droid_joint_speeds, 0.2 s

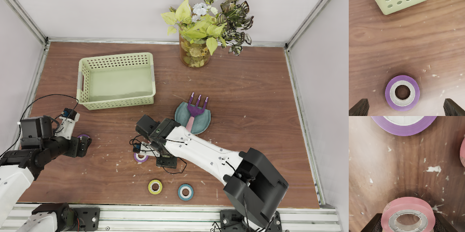R joints 52 113 80 -60 0 -32, 215 -26 31, -2 -3 -100, 100 -9 -2, 53. L joints 4 65 33 -29 8 15, 265 303 64, 49 -10 -87, -22 -98 0, 83. Camera 67 -39 777, 38 0 -93, 2 -100 1

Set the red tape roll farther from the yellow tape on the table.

[-0.02, -0.05, 0.17, -0.23, 0.00, -0.01, 0.88, -0.82, -0.29, -0.07, -0.23, -0.52, -0.88, 0.13]
